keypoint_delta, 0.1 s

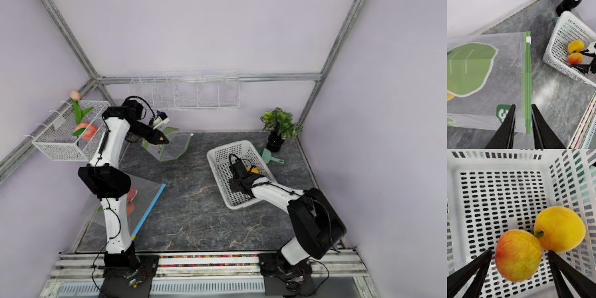R 96 740 393, 4 84 53, 97 -16 18, 90. L -289 578 529, 53 81 23, 69 -26 -67, 21. Camera 791, 0 77 64, 100 0 0

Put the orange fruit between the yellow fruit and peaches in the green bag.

R498506502502498499491502501 L500500500497501504504499497
